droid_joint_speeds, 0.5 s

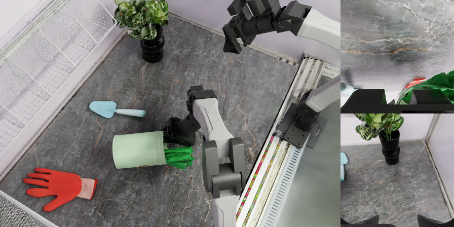R joints 1 72 73 -43 0 1, 335 -298 229, 74 1 -67, 1 -100 -1, 73. L joints -48 128 103 -72 -38 98, 381 84 96, 40 47 -79, -56 80 19, 9. Camera 73 480 1094, 28 -43 -86, -83 -56 1

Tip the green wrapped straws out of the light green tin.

[0.00, 0.00, 0.00, 0.00, 0.00, 0.00, 0.02, 0.00, 0.16, 0.12, -0.22, -0.05, 0.05, 1.00]
